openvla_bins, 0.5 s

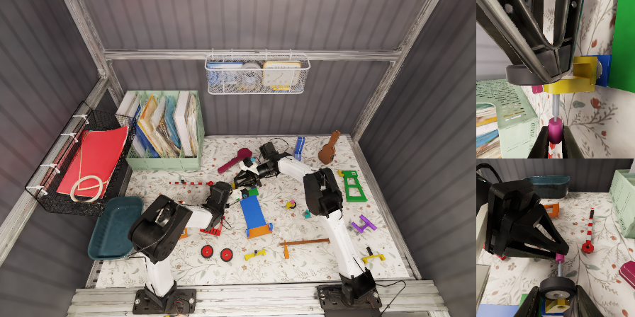R 1 101 984, -91 40 3, -29 -71 65, 33. L -70 128 980, 4 -33 94, 14 94 33, 11. Camera 894, 0 -63 -78

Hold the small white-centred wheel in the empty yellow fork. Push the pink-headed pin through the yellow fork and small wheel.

128 131 133 130 127 128 0 128 128 128 128 128 128 0
